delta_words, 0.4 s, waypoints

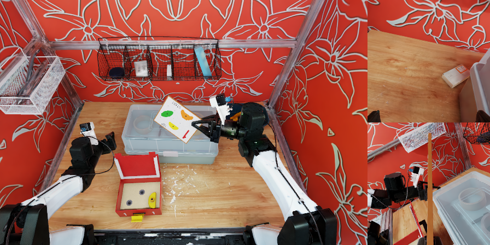R 36 527 441, -96 7 29, 29 39 87, 4. L -362 708 521, -4 32 95, 98 -17 10, 90. Camera 877, -1 76 64, 100 1 0

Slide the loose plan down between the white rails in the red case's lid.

R right 6 up 18 away 2 tipnear 4 cw 5 tipleft 14 close 4 L right 30 up 70 away 10 tipaway 4 cw 5 tipright 13 close 9
